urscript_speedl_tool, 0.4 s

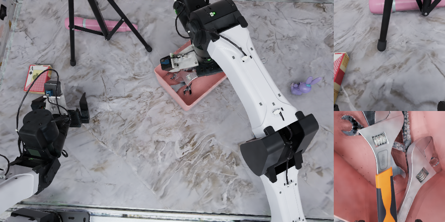R 104 612 304, 17 97 18, -17 -15 97, 43. L -293 663 227, -5 46 89, 99 13 -1, 93. Camera 732, -1 96 26, 100 1 0

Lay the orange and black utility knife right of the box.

speedl(in_tool([0.001, 0.001, 0.000, 0.00, 0.00, 0.01]), a=5) # right
rq_move(139) # right
speedl(in_tool([0.000, 0.000, 0.000, 0.00, 0.00, 0.00]), a=5) # left
rq_move(0) # left
